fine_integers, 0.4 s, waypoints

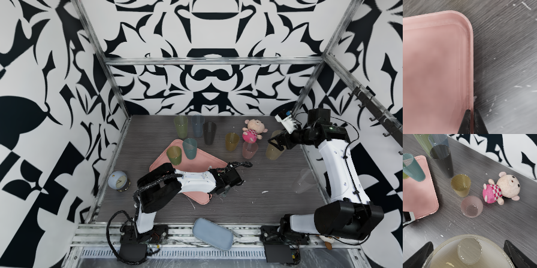R 336 -271 288, 56 43 -71, 61 -80 0, 80. L 227 -32 36, 46 -11 -88, -52 -84 -17, 3. Camera -146 61 896, 63 0 -78, 0 -100 0
33631,-27109,28800,-25566,-8603,-10483,8014,22688,-3158,3629,-28807,8893,-7492,323

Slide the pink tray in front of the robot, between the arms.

33653,-27108,28787,-25564,-8612,-10481,6916,21404,-10761,4752,-28853,6697,-7618,0
